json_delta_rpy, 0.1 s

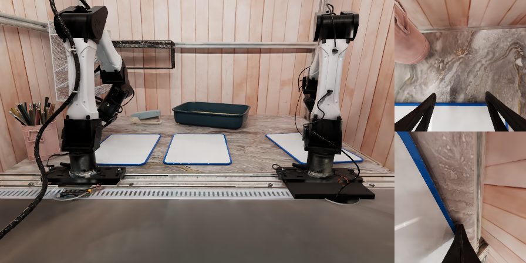R 286 -492 12, 0 -53 -85, -12 -84 53, 0. L 291 393 46, 0 57 -82, 100 -2 -2, 89. Camera -591 5 314, 96 1 -29, 1 -100 0

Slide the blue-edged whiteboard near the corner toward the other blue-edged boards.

{"right": {"position": {"x": 0.5, "y": 2.4, "z": 0.3}, "rotation": {"roll": -0.1, "pitch": -0.1, "yaw": -0.3}}}
